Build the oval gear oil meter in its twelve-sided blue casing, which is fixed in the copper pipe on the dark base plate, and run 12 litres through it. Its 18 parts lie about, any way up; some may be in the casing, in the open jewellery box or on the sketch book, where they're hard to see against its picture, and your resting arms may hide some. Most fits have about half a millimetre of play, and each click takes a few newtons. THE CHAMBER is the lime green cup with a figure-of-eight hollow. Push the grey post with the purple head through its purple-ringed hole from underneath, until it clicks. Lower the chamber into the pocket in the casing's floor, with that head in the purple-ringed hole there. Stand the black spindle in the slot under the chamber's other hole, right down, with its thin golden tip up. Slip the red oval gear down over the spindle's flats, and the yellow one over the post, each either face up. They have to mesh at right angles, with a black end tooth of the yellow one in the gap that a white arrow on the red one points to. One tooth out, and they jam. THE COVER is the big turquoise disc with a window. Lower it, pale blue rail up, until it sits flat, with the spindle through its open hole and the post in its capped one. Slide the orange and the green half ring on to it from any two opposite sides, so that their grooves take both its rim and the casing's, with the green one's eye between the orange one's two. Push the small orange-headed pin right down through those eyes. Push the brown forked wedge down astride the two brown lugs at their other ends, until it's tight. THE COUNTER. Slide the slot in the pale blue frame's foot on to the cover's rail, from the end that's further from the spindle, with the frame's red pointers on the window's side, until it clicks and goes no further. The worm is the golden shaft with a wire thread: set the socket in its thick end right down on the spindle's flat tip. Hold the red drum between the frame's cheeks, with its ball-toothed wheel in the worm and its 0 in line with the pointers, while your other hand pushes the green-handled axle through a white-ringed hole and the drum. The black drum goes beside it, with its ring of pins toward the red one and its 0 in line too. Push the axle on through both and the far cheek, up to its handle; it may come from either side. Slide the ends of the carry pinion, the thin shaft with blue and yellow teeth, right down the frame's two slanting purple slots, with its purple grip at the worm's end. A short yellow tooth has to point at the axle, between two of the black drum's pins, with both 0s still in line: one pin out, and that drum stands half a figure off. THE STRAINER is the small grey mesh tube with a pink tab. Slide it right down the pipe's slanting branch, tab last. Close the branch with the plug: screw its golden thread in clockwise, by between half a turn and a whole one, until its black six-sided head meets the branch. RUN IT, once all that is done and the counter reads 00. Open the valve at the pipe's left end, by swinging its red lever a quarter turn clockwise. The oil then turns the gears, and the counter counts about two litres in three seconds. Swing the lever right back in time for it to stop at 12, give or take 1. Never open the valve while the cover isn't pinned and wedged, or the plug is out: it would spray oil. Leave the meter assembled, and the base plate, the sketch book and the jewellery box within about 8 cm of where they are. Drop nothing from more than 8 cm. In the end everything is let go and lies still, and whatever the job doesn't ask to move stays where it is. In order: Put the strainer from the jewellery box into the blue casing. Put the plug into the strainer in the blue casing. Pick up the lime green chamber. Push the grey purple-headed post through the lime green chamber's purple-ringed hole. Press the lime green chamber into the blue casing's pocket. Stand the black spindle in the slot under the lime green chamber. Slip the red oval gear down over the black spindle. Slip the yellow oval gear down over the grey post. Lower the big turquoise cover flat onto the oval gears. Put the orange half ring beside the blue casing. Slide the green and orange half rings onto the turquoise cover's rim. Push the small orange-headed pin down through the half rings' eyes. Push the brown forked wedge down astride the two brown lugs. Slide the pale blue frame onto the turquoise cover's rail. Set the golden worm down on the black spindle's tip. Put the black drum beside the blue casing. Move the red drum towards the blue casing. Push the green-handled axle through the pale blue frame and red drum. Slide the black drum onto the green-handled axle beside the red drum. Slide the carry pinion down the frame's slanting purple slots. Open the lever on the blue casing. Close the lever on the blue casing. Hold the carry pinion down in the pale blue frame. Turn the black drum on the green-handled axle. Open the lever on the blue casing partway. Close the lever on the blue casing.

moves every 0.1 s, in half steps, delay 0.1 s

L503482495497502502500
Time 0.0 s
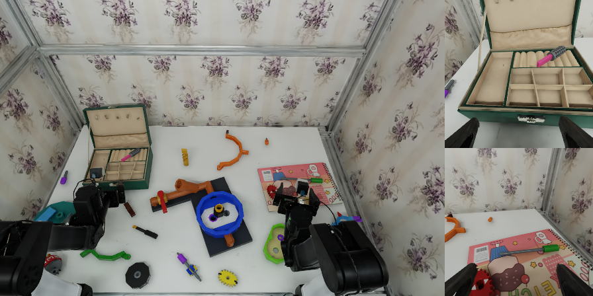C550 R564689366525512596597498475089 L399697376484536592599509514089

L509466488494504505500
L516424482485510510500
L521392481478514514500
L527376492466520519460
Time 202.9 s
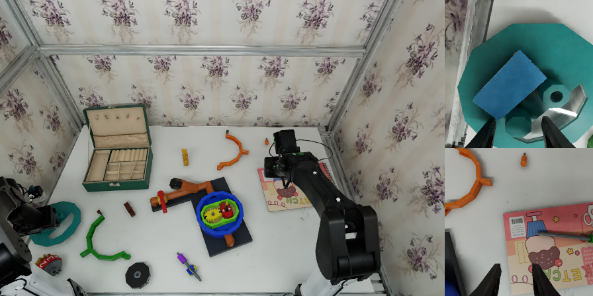C550 R547687382501585553600501497034 L357710341495599516595500531050

hold
hold
hold
L502500499500500500474
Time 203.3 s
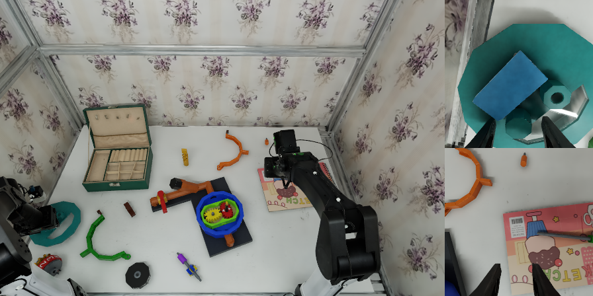C550 R547687382501585553600501497034 L357710341495599516595500531050

L502500499500500500474
L500500500500500500487
hold
hold
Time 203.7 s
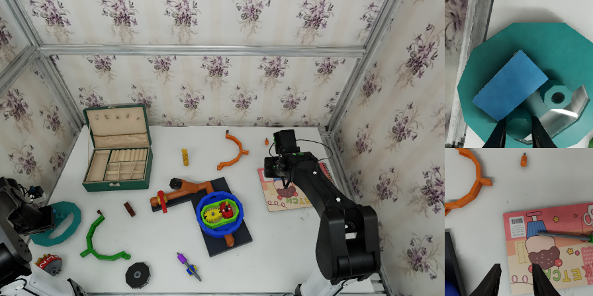C550 R547687382501585553600501497034 L357710341495599516595500531026

hold
L500498500500500500474
L500498500500500500474
L500498500500500500475
hold
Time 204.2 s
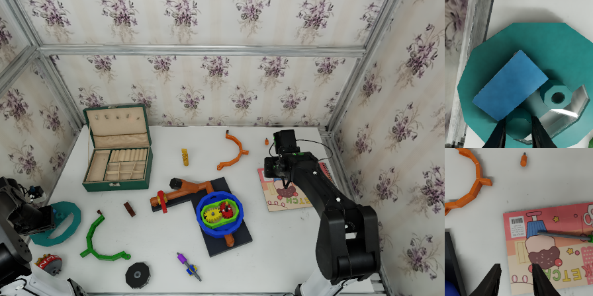C550 R547687382501585553600501497034 L357710341495599516595500531026

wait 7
L500480500
L500460500
L528434501500512500490
L556410504501524502490
L579408507504528502490
L585420502503524500490
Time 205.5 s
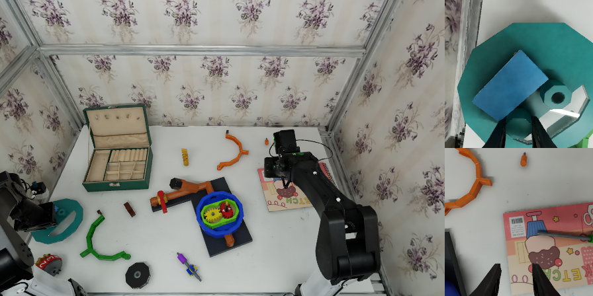C550 R547687382501585553600501497034 L362703342496599515597500525026

L583438496502518499490
L582450494499514498490
L580452495502510499490
L579452497503508500490
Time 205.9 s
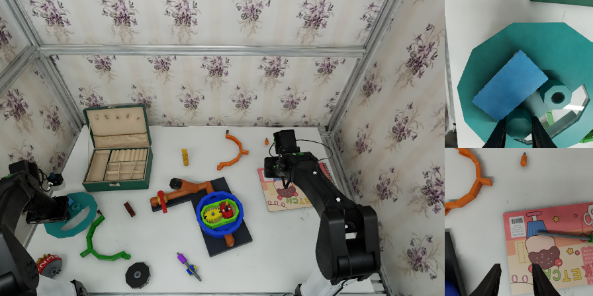C550 R547687382501585553600501497034 L376695343498599515599500512026

L577452498503506500490
L578454500503504500490
L577456501503502500490
L577454501504502499490
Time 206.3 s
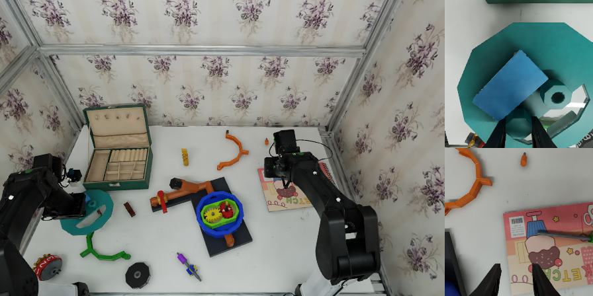C550 R547687382501585553600501497034 L390691343499599515600500504026

L577454501504500499490
L575454502506500501490
L577456501506500501490
L577458501506500501490
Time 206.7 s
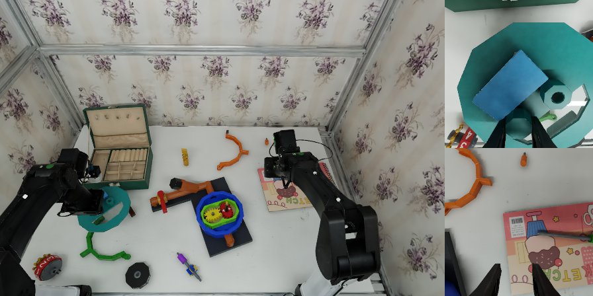C550 R547687382501585553600501497034 L405687344501599514600499498026

L574460500504500499490
L574460503504500499490
L575464505504498499490
L575470505503500500490
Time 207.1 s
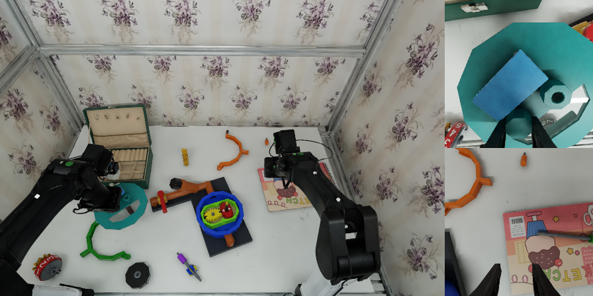C550 R547687382501585553600501497034 L419682344502599516600499492026

L575476505500500500490
L575476505500500500490
L575474508501500502490
L576474506503500500490
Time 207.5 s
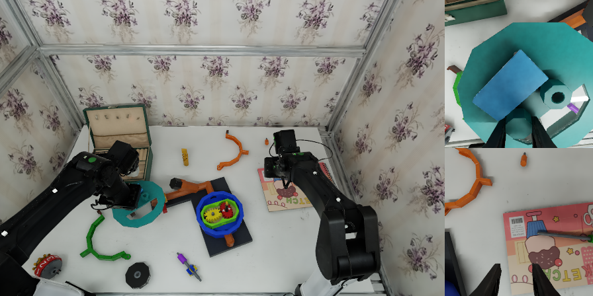C550 R547687382501585553600501497034 L433680344503599516599499487026

L576476506503500500490
L573478506501500502490
L575480508501502502490
L576480509501502502490
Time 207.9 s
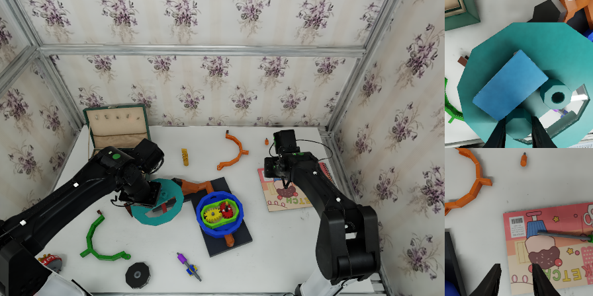C550 R547687382501585553600501497034 L448677345504599516598498483026

L575482508501502502490
L575484508502504503490
L576486506502504503490
L573488506502506503490
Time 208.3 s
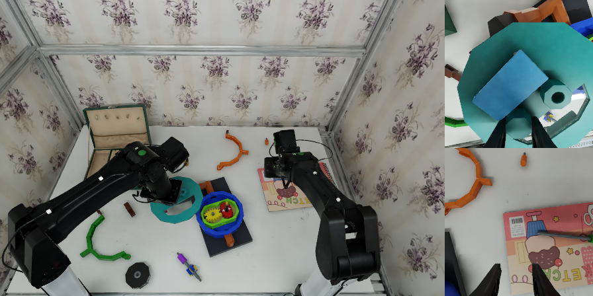C550 R547687382501585553600501497034 L462676346505599515597498478026

L575490508501506502490
L575494508502508503490
L572496507502508503490
L569506507502512503490
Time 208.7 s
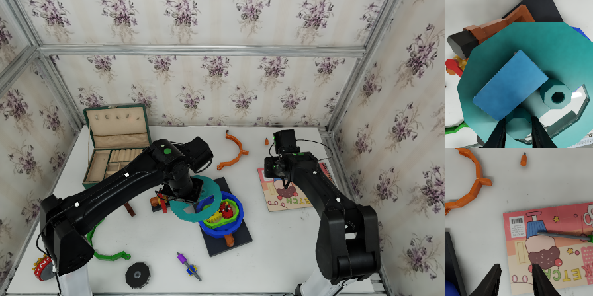C550 R547687382501585553600501497034 L477675346507599515596498472026

L561512506501512504490
L551514506501510504490
L541510506502510503490
L527506505502508503490
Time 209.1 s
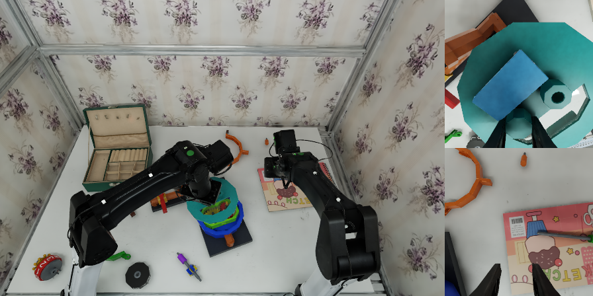C550 R547687382501585553600501497034 L488678347507599515594498466026

L517506505501508502490
L511510507501508502490
L508512507502510503490
L511514507503510500490
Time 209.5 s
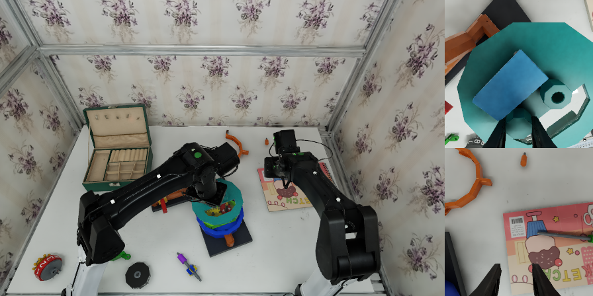C550 R547687382501585553600501497034 L491680347507599514593499463026

L513516507503510500490
L513520507503510500490
L512524506501510502490
L508522504501508502490
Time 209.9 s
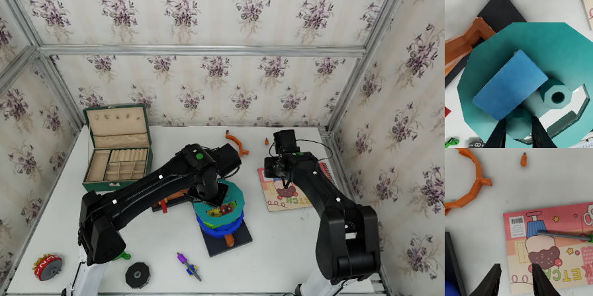C550 R547687382501585553600501497034 L492681347508599515592499460026

L505518503501506502490
L504512505
L502508506
L502506506
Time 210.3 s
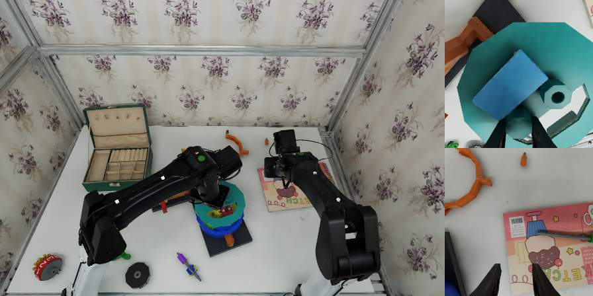C550 R547687382501585553600501497034 L493683347508599515591499459026

L501506504
L501506504
L500506503
L498506501
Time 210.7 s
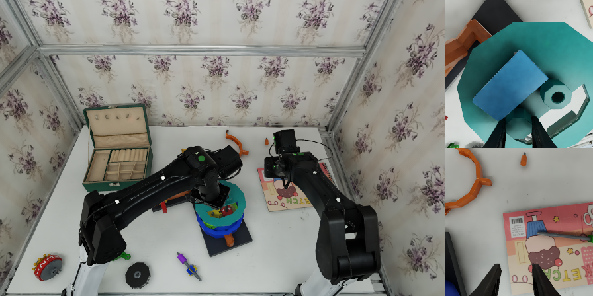C550 R547687382501585553600501497034 L493683347508599515591499458026

L498504501
hold
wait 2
L497506502
L498512504
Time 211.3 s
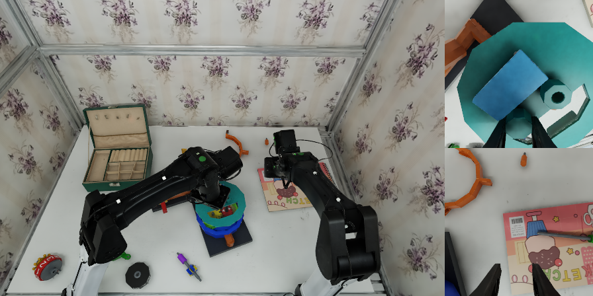C550 R547687382501585553600501497034 L493684347508599515590499457026

L498516504
L500512503
L502504503
L502498503
